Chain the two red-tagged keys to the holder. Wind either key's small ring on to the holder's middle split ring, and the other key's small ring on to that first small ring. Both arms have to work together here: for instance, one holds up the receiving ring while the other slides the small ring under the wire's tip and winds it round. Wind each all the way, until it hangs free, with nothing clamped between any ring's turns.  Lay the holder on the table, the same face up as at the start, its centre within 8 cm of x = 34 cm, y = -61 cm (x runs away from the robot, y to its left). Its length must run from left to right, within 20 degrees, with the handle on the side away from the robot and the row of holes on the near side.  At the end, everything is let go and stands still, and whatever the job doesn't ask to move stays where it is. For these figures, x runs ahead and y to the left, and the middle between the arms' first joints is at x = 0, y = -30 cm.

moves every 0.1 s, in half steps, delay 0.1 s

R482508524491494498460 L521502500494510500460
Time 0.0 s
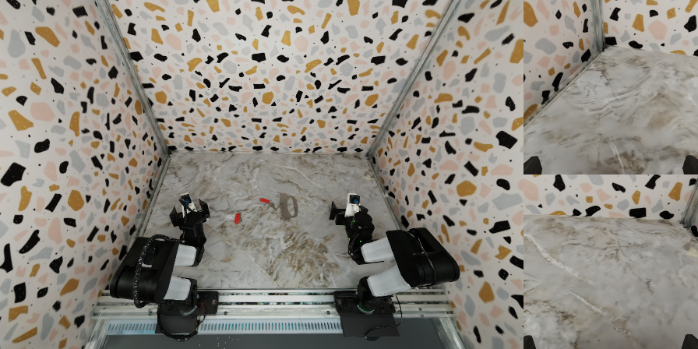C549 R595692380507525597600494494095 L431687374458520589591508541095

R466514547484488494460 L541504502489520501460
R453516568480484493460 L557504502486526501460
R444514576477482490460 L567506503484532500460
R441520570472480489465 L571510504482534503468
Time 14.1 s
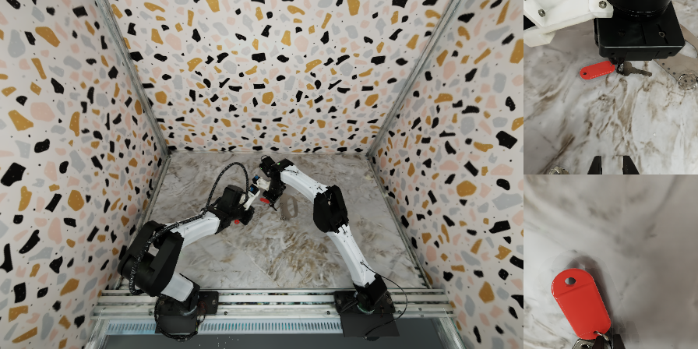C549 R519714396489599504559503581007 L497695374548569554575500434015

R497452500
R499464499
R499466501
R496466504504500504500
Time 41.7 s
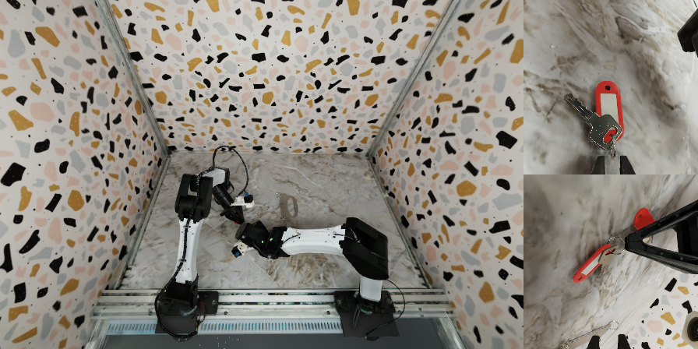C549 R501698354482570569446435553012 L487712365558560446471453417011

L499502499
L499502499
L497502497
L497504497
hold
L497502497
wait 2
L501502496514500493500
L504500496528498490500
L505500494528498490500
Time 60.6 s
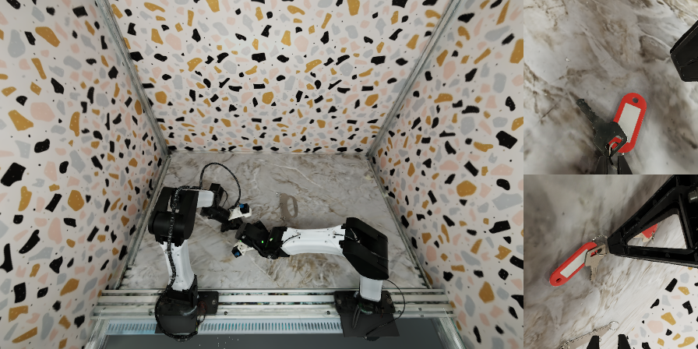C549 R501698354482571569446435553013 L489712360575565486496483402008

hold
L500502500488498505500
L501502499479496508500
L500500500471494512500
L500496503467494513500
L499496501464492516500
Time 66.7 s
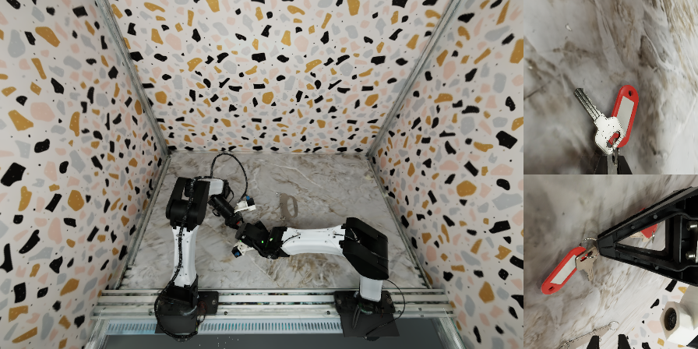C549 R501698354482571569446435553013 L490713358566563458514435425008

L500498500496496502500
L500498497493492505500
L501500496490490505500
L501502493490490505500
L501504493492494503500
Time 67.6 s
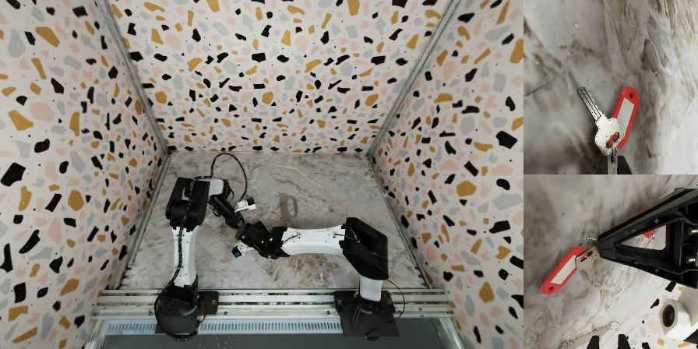C549 R501698354482571569446435553013 L490713358566563458520432429008

L500504494
L498504496
hold
hold
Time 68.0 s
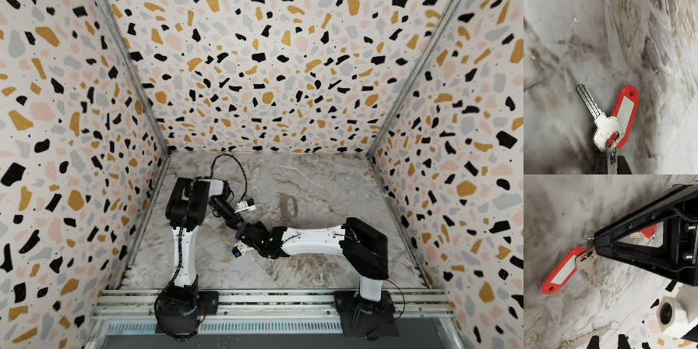C549 R501698354482571569446435553013 L490713357565563458521431430008

hold
L500500500501500499495
L500500500501500499495
hold
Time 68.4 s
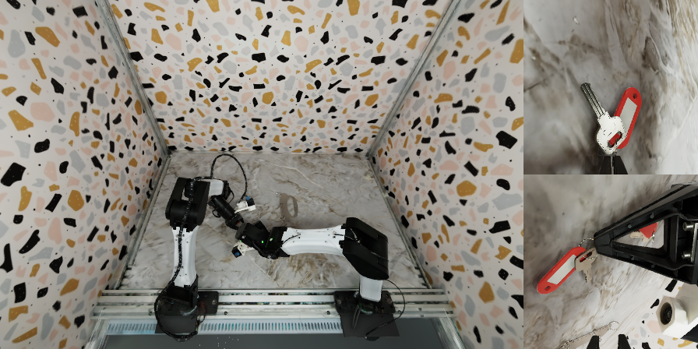C549 R501698354482571569446435553013 L490713357565563458521432430003

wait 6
L500494500
L500488500
L499478501500496506499
L497470503501494511499
L495464503500488521499
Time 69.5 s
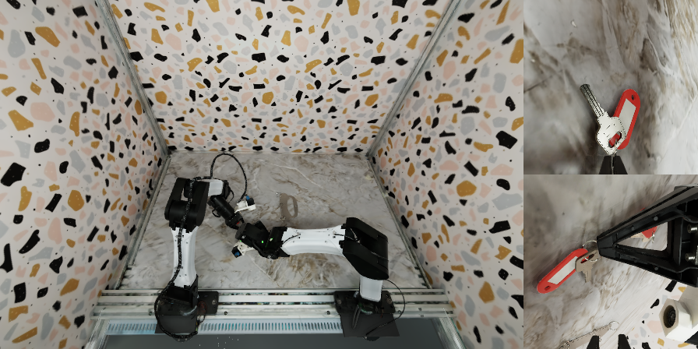C549 R501698354482571569446435553013 L490711358566564460521434428003

L493464502499486528499
L494478498497488524499
L494492495494492519499
L493506493492494512499
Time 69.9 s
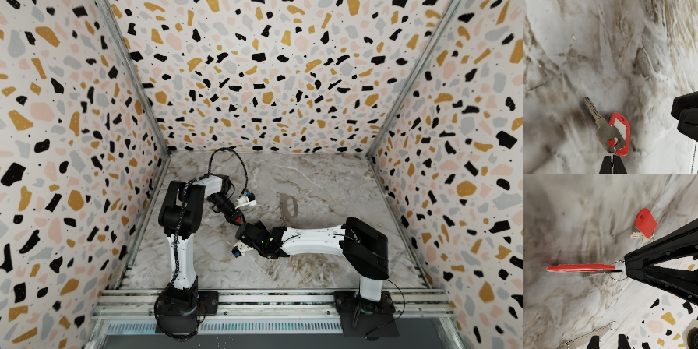C549 R501698354482571569446435553013 L490705359562571465530438427003

L494510495492496509499
L497508495493498507499
L496508496495498506499
L498506496495498506499
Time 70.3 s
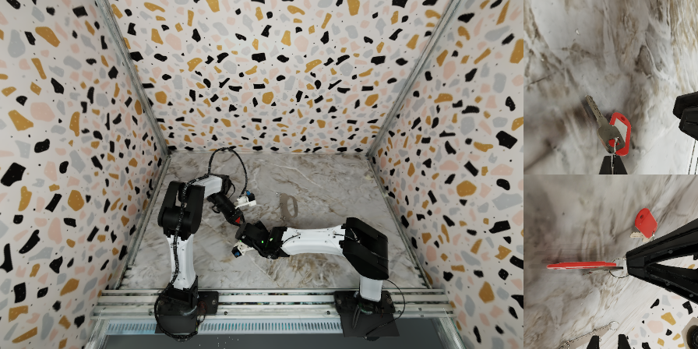C549 R501698354482571569446435553013 L490706358560572465532438429002

L498504496
L500504497
hold
hold
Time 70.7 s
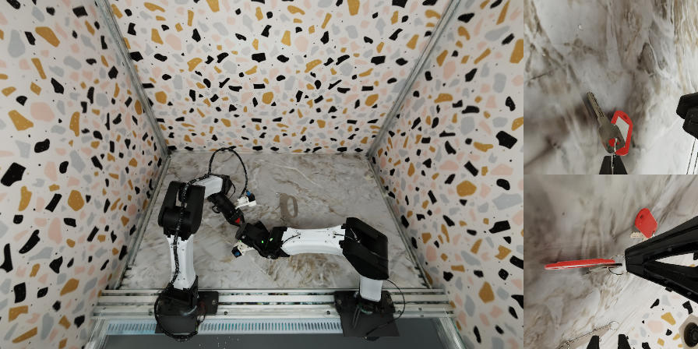C549 R501698354482571569446435553013 L489706358559572465534438430002

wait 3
R499500501 L496488502500496506499
R497500503500498500500 L490472505504492514499
R492502512499494501500 L484458510506488521499
R487504518499490501500 L481444515509486526499
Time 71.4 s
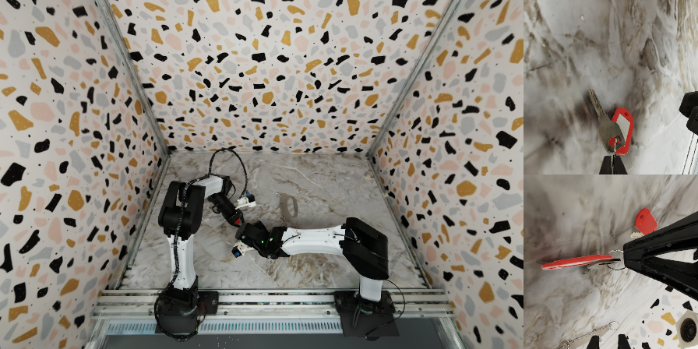C549 R501698354482571568446435553013 L489706357557574464538437432002

R476506533499482504500 L473436524512484529499
R469510547500476506500 L466438529512484532499
R460516563500468506500 L455446532512482535499
R450524568500460506500 L448454537511480536499
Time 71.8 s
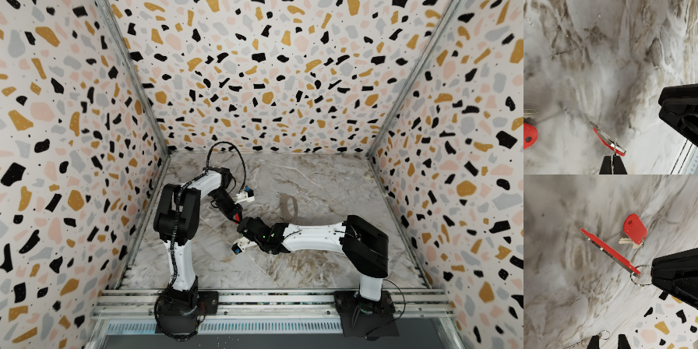C549 R499698359476571567444434550013 L485699360548582470550446433002

R443528567499456504500 L440460543511480536499
R440520562502456507500 L442466545512480535499
R437506553504458511500 L443472543510482531499
R445496535505468510500 L456482528507486522499
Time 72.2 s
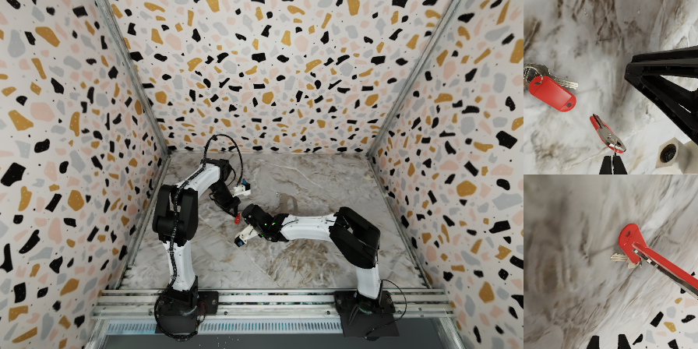C549 R494704370465573559435436541013 L479695366534591477565459435002

R452496530505472510500 L461488526505488518499
R458498527503476508500 L465494525504490517499
R462502531503480508500 L466494529505490515499
R469502532503484508500 L468496530507490514499
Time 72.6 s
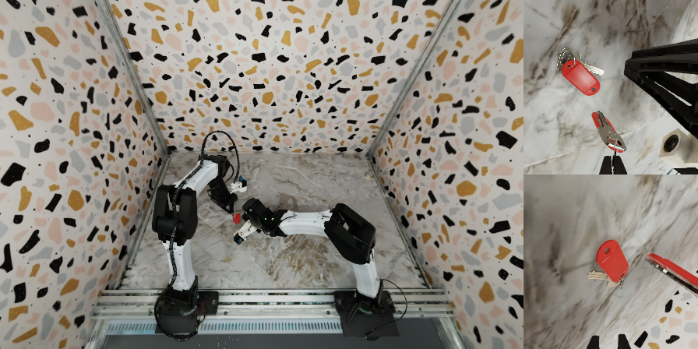C549 R490705372458572555433434535013 L475693369528593478569465437002

R472502529505484507500 L470496527505492512499
R472500526505486507500 L472496526505492512499
R472498526503486508500 L475496526506492511499
R473498527503486508500 L475496526506492511499
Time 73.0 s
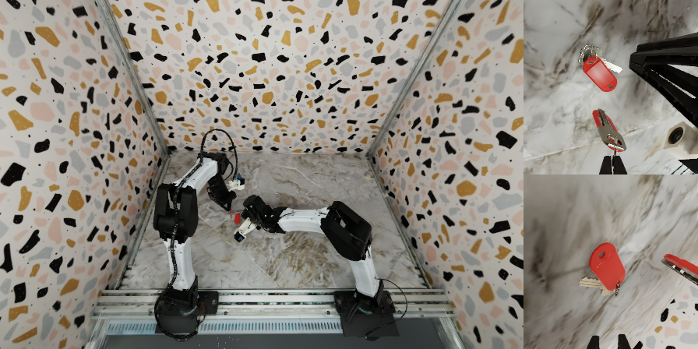C549 R489706375454572552432434531013 L473693371524595480573469439002

R476498524502488507500 L477496523506492508499
R480496520503492505500 L480496520505494507499
R482496514503494505500 L484496515504494504499
R485496511503496505500 L487496515504496504499
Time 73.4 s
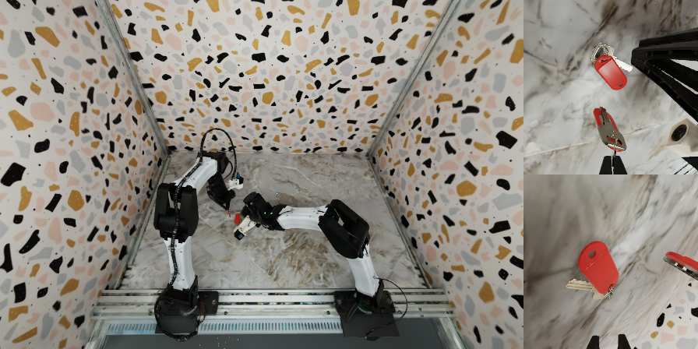C549 R487707377452571551431433529013 L471693372521596480574471440002

R485498511503496505500 L490496515504496501499
R485498511503496505500 L490494515504496501499
R488496511 L491496513
R492496509 L493498507
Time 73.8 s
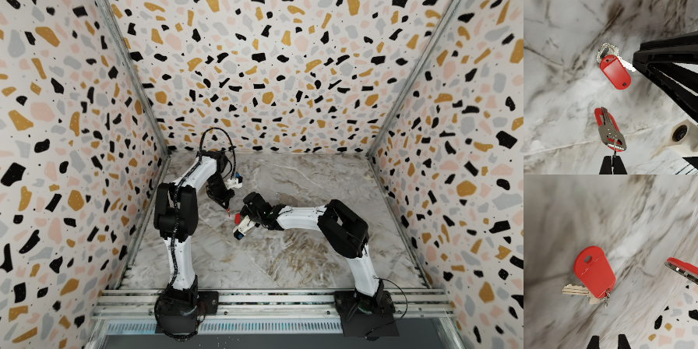C549 R486707377450571550432432527013 L470693374520596482576473440002

R496494507
R497496503
hold
hold
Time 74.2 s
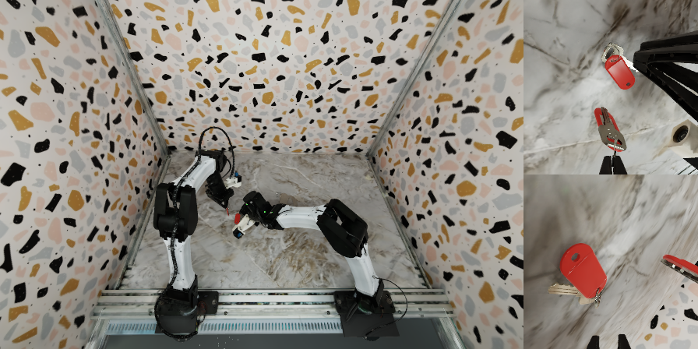C549 R485706378449569551433431526013 L470693374520596482576473441002

hold
R499508499501504499500
R494514498503508500500
R491518498504510501500
R493518502504512504500
R493510499504510504500
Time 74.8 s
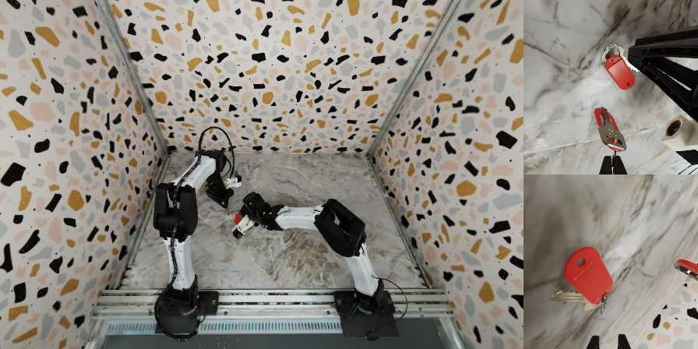C549 R485708379450569553433431527013 L470693374520596482576473441002

R493508499502510504500
R494510500501508501500
R494512500501508501500
R496508499501506501500
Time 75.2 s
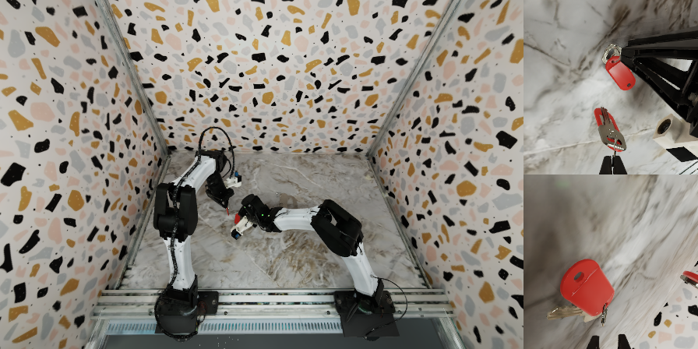C549 R484710380451568555434430528013 L470693374520596483576473441002

R497500497
R497496497
R496496496
R497496495
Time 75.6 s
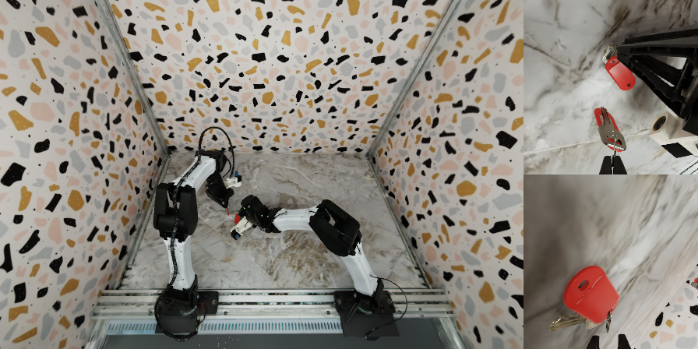C549 R484711380451567556435430528013 L470693374520596483576473441002

R498498496
hold
hold
hold
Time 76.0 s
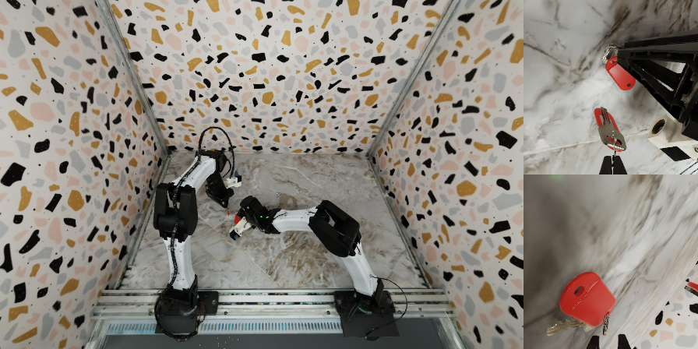C549 R484711379452567556435429529013 L470693374520596483576473441002

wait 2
R499500499
R496502499
R494502500
R493504502
R492506501
R492506501
R494506500
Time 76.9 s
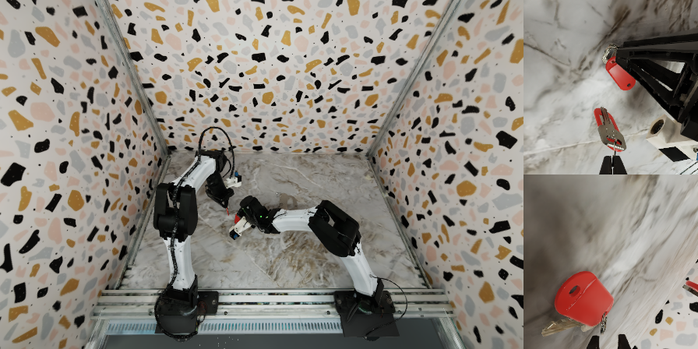C549 R483711380452567557436429529013 L470693374520596483576473441002

R494504500
R494504500
R494504500
R496504502
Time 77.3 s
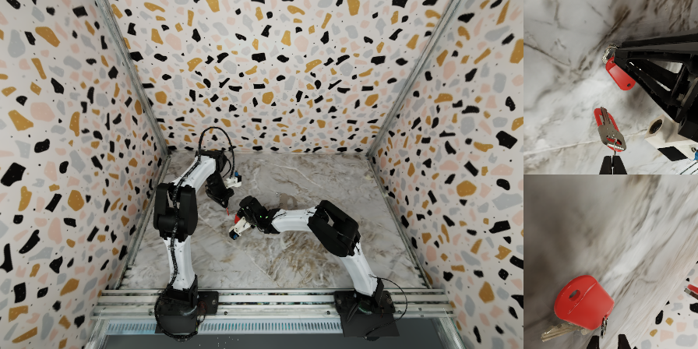C549 R483711380452567557436429529013 L470693374520596483576473441002

hold
hold
hold
hold
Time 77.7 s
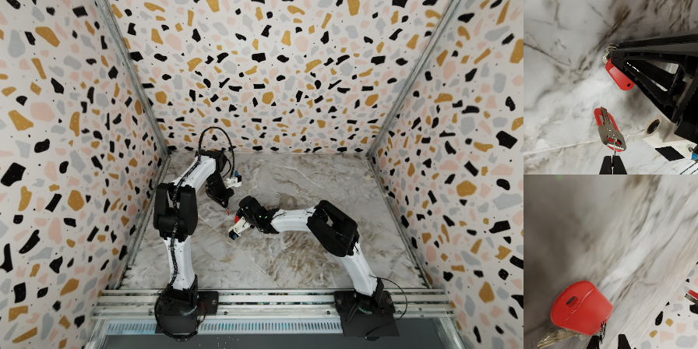C549 R482711380452567557436429529013 L470693374520596483576473441002

hold
R500504500
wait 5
R501500499500500500495
R501500499500500500495
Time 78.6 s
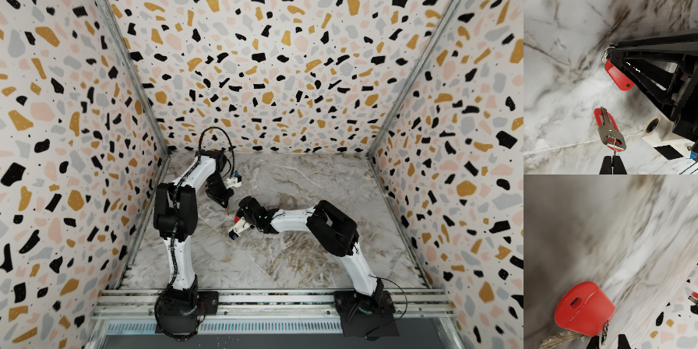C549 R482712380452567557435429529011 L470693374520596482576473441002

hold
hold
hold
hold
R501500499500500500495
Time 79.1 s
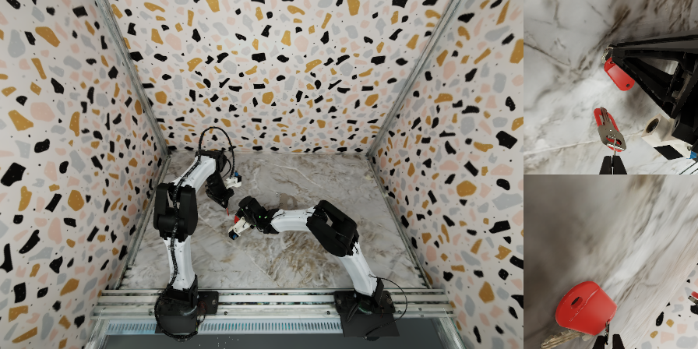C549 R482712380452567557435429529006 L470693374520596482576473441002

R501500499500500500495
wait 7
R501486499
R504472498
R507458495
R508444494
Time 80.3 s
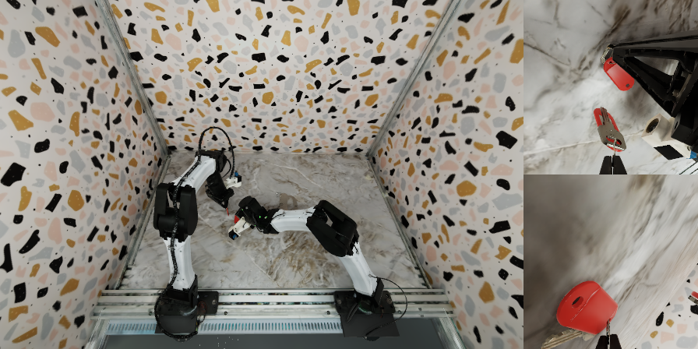C549 R482712380452567556435429529003 L470693374520596482576473441002

R514428491
R514418491500498503498
R519416485499496507498 L501498499
R527422479496496510498 L504498498
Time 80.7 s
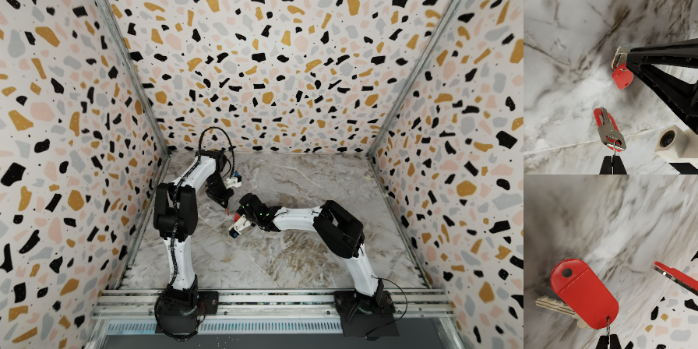C549 R484705379452567557436429529003 L470693374520596482576473441002

R539428468492492515498 L509494492499496501499
R543428461490488520498 L518488486499494501499
R548424457489484530498 L531480477497488503499
R550420459488482538498 L545470468497486503499
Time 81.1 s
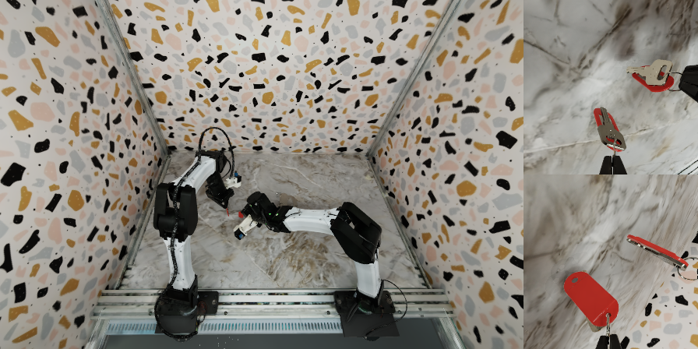C549 R490697373446566552438427529003 L470693374520596482578473443002

R550418456490480545498 L561454458496480502499
R542418452489478549498 L566442449496476502499
R539418449489476552498 L570434445495472503499
R535418448490476553498 L571436440493468502499
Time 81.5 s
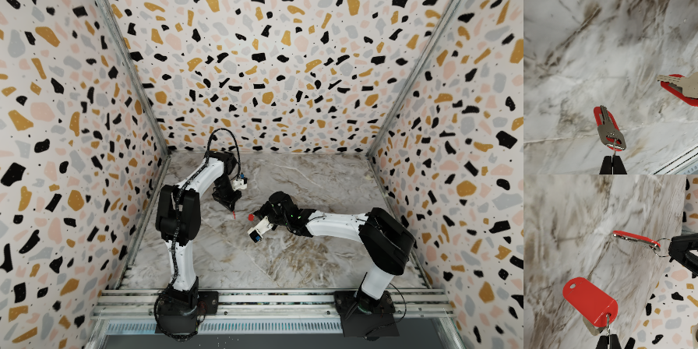C549 R502689365431559542450419532003 L480689367519596480583474451002

R519430463494480543498 L553448456494474500499
R518430462495480541498 L553448459496472502499
R520428462495478541498 L554446460496472502499
R522440466496482534498 L548448467499476501499
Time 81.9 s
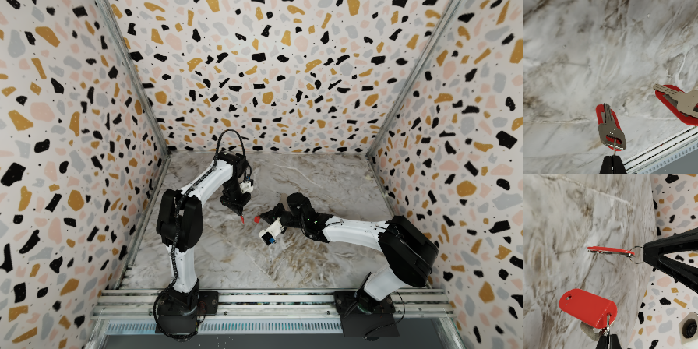C549 R507684359420549535461414533003 L487685361518596478588474461002

R514440472496484531498 L550442467501480499499
R503444476499484528498 L542444471500480497499
R506454478497486524498 L541446472500480497499
R509458481497488521498 L539450474500482497499
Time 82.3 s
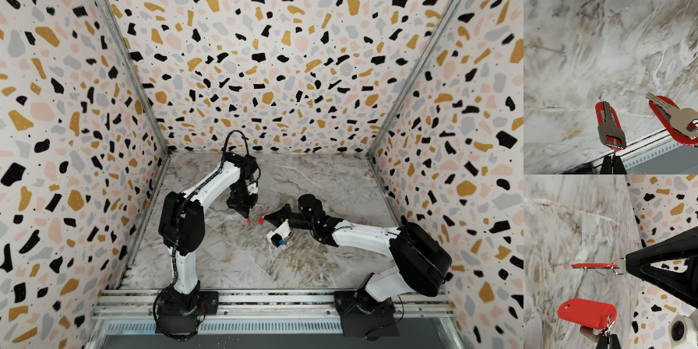C549 R510680355413540529470411534003 L493682357518596477592475469002

R505462486500492518498 L529456480503486497499
R496464489500492518498 L518462486504492496499
R488468489500492518498 L509466492505494494499
R484472494500492516498 L510468495507498495499
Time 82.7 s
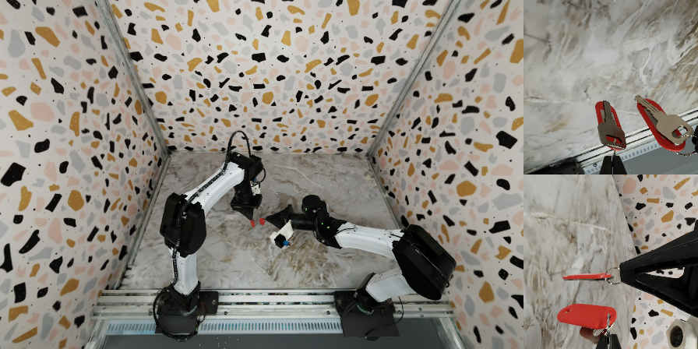C549 R511677354410535526475410535003 L496680354518595476594476475002

R481480497499492513498 L508470497507498495499
R480488501501494508498 L508470497507500495499
R479492503499496507498 L508472497507500495500
R476488503502496507499 L505480497
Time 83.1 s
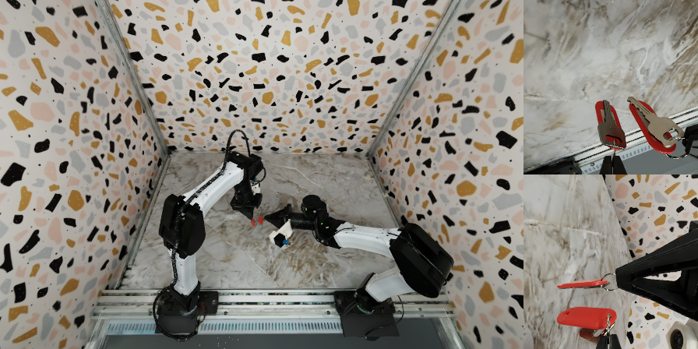C549 R509677354409533525477409536003 L497677354520596479594475476002

R479482503502496507499 L504492498
R483478507503498508499
R488474508503498508499 L501504501
R488472508505498507499 L501506501
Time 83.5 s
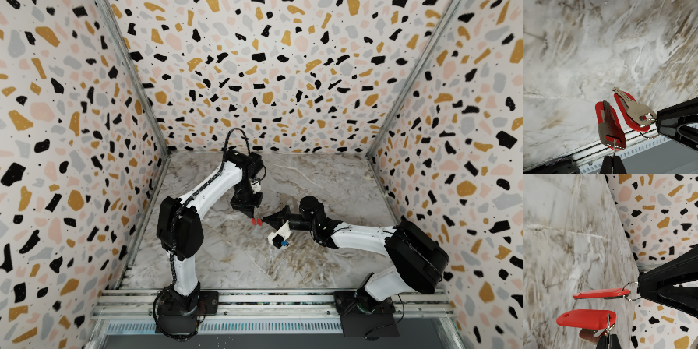C549 R508678353408532524477410536002 L497675354521596480594475475002

R489476506503498505499 L501506501
R489476506503498505499 L501506501
R492480506503498505499 L500506503
R495488503 L500506503
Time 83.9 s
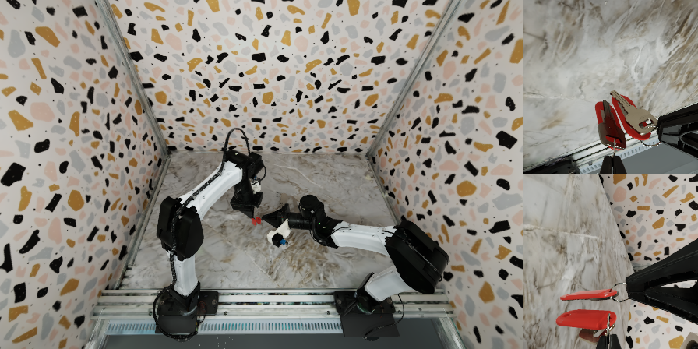C549 R507676354408531524479409535002 L497675353521596480594475475002

R497496500 L500504503
L501504501
L500504503
L500504503
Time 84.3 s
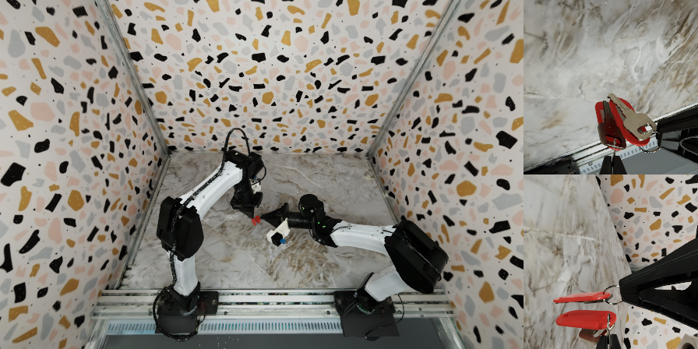C549 R507675354407530523479408534002 L497675353521596480594475475002

L500504503
L501504501
hold
hold
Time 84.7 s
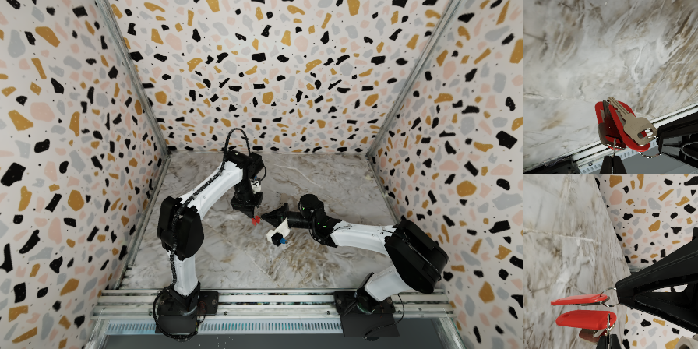C549 R507675354407529523480408534002 L498675354520596480594475475002

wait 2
R499500501487504502499 L500500500493502502500
R497500503475508507499 L501500499487504502499
R496500504465510509499 L501500499489504504500
R498504506459512510499 L495498493493502502499
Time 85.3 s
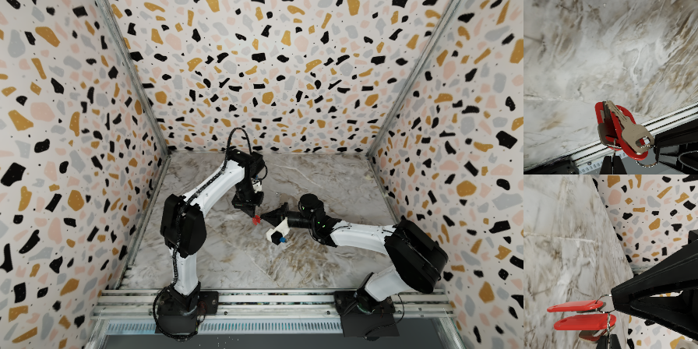C549 R506675354407529523482410540002 L499676355520595477594475476002

R496502507457512510499 L492494491
R498502506457512510499 L492492491
R498502506455512511499 L492492491
R496504504454512510499 L494494492
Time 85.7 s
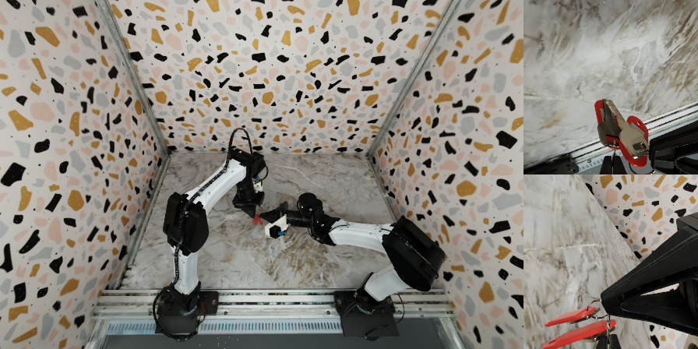C549 R505675355407529523489419557002 L499677354519595475594475476002

R497506503466510508499 L494494495
R500506503479506503499 L497494497
R501508501489504501499 L497494497
R501506501493504499499 L499496499
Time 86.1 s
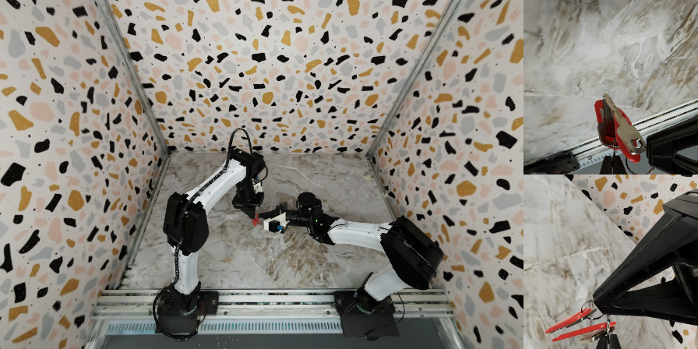C549 R505675355407528522495428570002 L498676354519595474594475475002

R503506500 L499496499
R501504501
R503504503
R503504503
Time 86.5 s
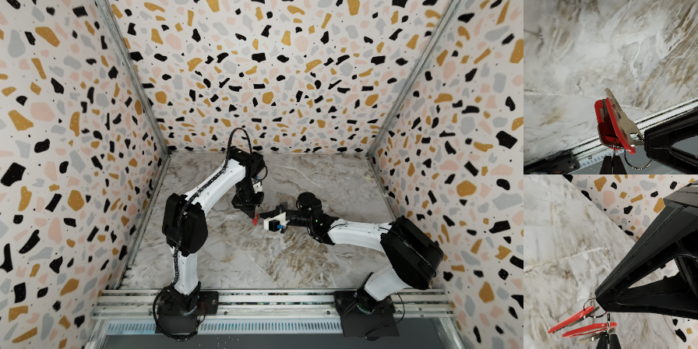C549 R505675355407528522495430571002 L498675353519595475593474475002

R503504503
R503504500
R501504499
hold
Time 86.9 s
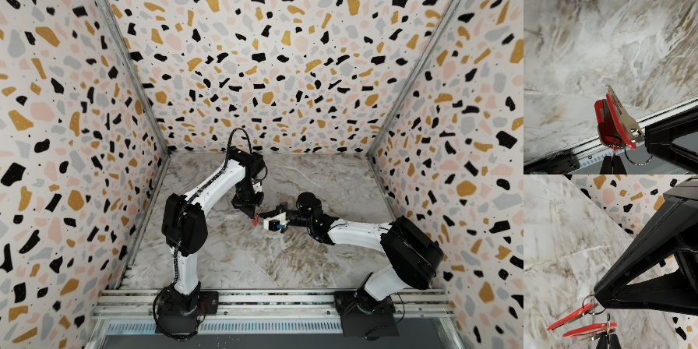C549 R505675356407529523496430571002 L498676353519595475593475475002

hold
hold
hold
hold
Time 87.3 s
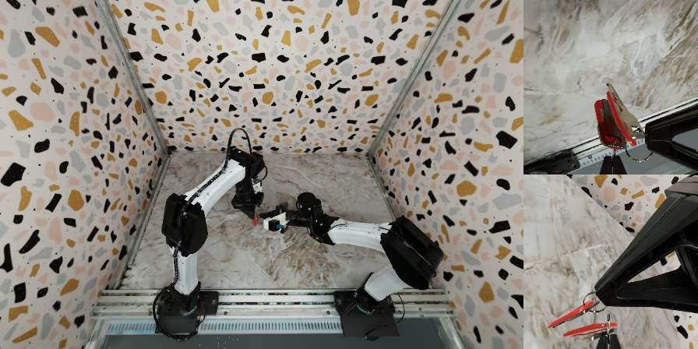C549 R505676356407530523495430571002 L498676353519595475593475475002

hold
R500498500516496500499
R500500500528494498499
R497500500542492497499
R497502500549490496499
R500508500552490495499
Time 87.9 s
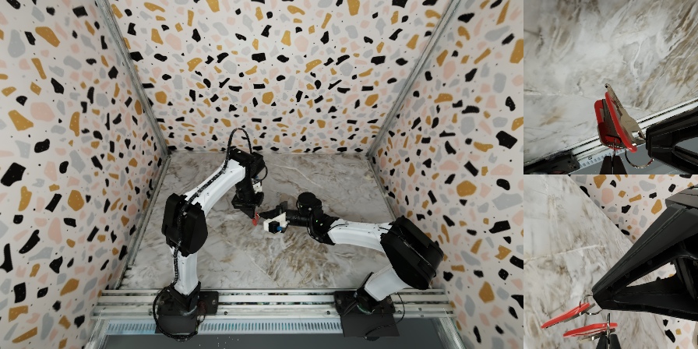C549 R505674356407527524494423563002 L498676353519595475593474475002

R501514499553490494499
R500514497555490495499
R499512499555490495499
R499508499542492497499
